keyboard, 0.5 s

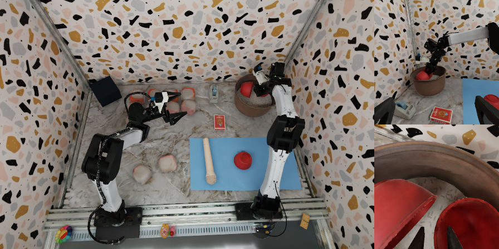R 389 864 705, -10 82 56, 93 -13 35, 27. L -19 707 494, 95 -17 26, 27 5 -96, 93. Camera 978, 1 87 49, 100 -1 0

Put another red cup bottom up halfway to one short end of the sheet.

R> d1 f6 w2
